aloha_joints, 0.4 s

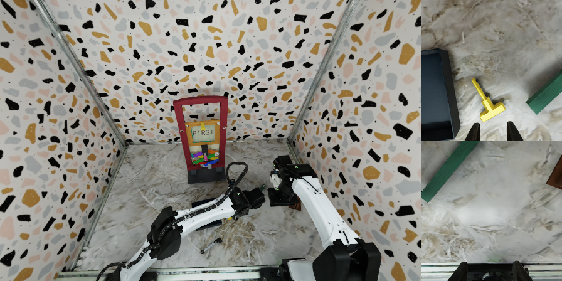R joints 2 82 73 -81 0 2, 235 -297 164, 0 0 -100, -1 -100 0, 42. L joints -66 135 122 -69 -21 -69, 256 -117 88, 37 2 -93, 8 -100 1, 24. Camera -43 -27 865, 68 0 -73, -2 -100 -2
[-1.145, 2.354, 2.123, -1.201, -0.362, -1.200, 0.26, 0.029, 1.433, 1.269, -1.405, -0.003, 0.041, 0.45]

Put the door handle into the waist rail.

[-1.147, 2.364, 2.119, -1.198, -0.363, -1.204, 0.27, 0.029, 1.433, 1.269, -1.405, -0.003, 0.041, 0.46]
